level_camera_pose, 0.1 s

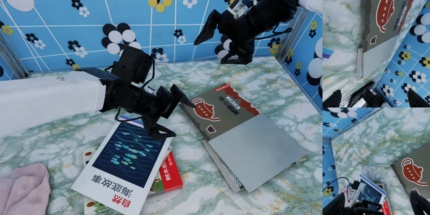R 124 296 450, -54 77 34, 80 59 -5, 93. L 39 412 313, 77 63 6, 55 -71 44, 93. Camera 542, -2 76 65, 100 3 0
R531574362446577534580559495093 L510603328577563506555429544093

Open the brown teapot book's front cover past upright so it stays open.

R531576363448579532581557490093 L508596331580559513551423539093
